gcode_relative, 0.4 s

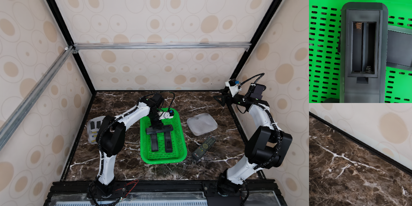R 455 -339 274, 71 62 -34, 66 -75 0, 75. L 349 21 111, 9 -33 -94, -98 -19 -3, 65. Camera -129 65 881, 65 -1 -76, -1 -100 1

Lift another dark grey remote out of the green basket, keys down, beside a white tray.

T1 G91 G1 X0.0 Y0.0 Z0.0 A0.0 B0.0 C0.0 S75.0
T2 G91 G1 X1.9 Y1.2 Z-32.1 A0.5 B0.2 C-1.0 S64.0
